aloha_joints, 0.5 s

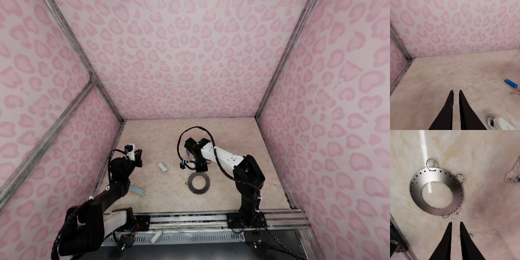R joints 42 106 83 -67 0 -53, 255 -76 85, -1 -1 -100, 100 10 -1, 14. L joints 6 67 16 37 17 3, 351 291 146, 95 -19 -24, -19 -98 2, 11. Camera -101 -45 888, 63 0 -77, -2 -100 -1
[0.105, 1.178, 0.280, 0.650, 0.296, 0.059, 0.12, 0.735, 1.853, 1.453, -1.178, 0.007, -0.934, 0.15]

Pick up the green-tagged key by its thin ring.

[0.186, 1.016, 0.311, 0.407, 0.664, 0.170, 0.12, 0.476, 1.803, 1.390, -1.167, 0.009, -1.128, 0.15]
